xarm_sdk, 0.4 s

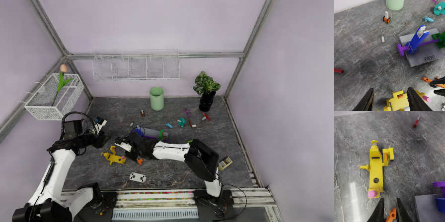R 228 167 103, 27 69 -67, 94 -32 5, 20. L 282 274 182, 60 -38 -70, -51 -86 2, 46. Camera -117 -55 878, 63 -1 -77, -2 -100 0
right.set_servo_cartesian([227.7, 166.6, 102.9, 176.0, -47.7, 74.0])
right.set_gripper_position(185)
left.set_servo_cartesian([281.8, 273.8, 182.2, 178.3, -45.4, -29.7])
left.set_gripper_position(429)

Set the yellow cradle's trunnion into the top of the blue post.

right.set_servo_cartesian([197.4, 165.8, 92.4, 179.7, -45.8, 75.1])
right.set_gripper_position(176)
left.set_servo_cartesian([262.5, 273.4, 144.8, 178.8, -29.7, -20.9])
left.set_gripper_position(424)
